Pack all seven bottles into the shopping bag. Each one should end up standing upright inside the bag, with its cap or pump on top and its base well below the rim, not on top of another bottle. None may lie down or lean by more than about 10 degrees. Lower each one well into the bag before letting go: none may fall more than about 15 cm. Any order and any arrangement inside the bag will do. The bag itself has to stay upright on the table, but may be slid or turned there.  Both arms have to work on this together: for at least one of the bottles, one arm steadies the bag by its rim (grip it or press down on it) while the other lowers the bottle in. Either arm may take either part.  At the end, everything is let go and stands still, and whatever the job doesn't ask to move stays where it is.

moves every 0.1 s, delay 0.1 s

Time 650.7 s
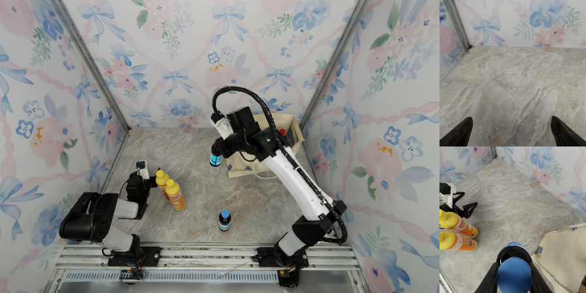C551 R503630363450566555573498568030 L414699376491529595600502509093

R542443511514499506490
R544446510516499504490
R545463509513499500490
R543477508510499496490
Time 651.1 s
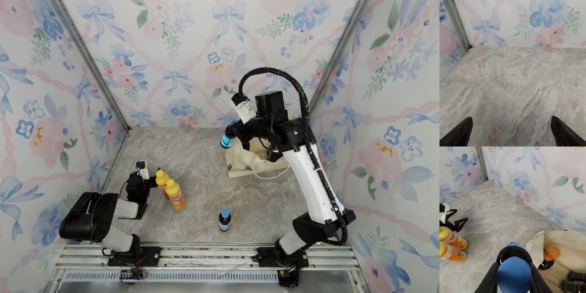C551 R517614369449555566576493564030 L414699376491529595600502509093

R528487503506497496490
R523496504503496495490
R523503507501497495490
R522510509498496495490
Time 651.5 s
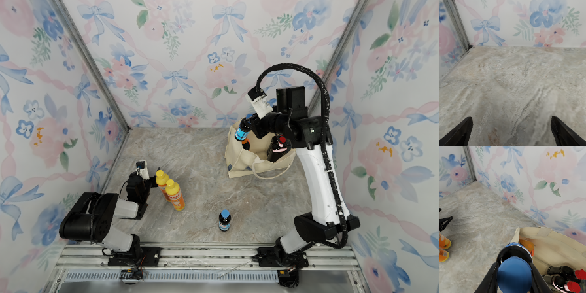C551 R529610372453553571577485562030 L414699376491529595600502509093

R522515511497496494490
R517522512495494494490
R513527512493492494490
R513533514491491494490
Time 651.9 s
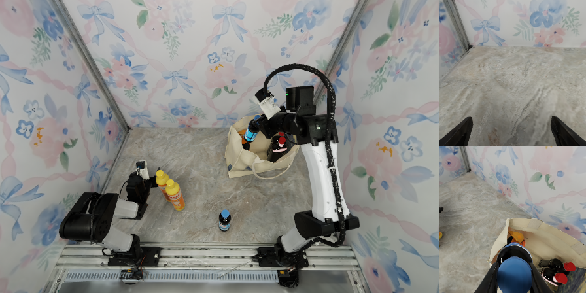C551 R537614374457558569576482562030 L414699376491529595600502509093

R515540516490491494490
R511533513491492496490
R509534511492491496490
R507534510491489497490
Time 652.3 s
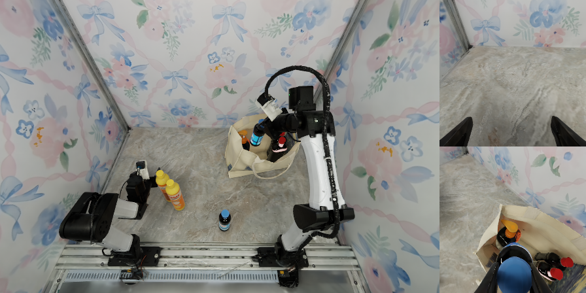C551 R543623378459565564572481567030 L414699376491529595600502509093

R506535510491489497490
R506535510490490498490
R503528506492492499490
R501523503493493501490
